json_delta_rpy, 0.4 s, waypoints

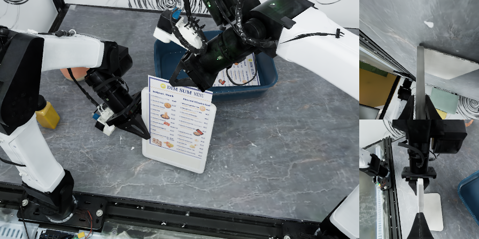R 230 65 252, -6 70 -71, 93 -22 -29, 0. L 193 135 84, -37 -62 -69, 93 -20 -31, 13. Camera -141 9 708, 52 7 -85, 13 -99 0

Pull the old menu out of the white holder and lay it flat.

{"right": {"position": {"x": 3.1, "y": 0.2, "z": 9.3}, "rotation": {"roll": 1.5, "pitch": 2.8, "yaw": 2.1}}, "left": {"position": {"x": 1.3, "y": 1.8, "z": -1.9}, "rotation": {"roll": 1.6, "pitch": 0.6, "yaw": 1.3}, "grip": 0.00}}
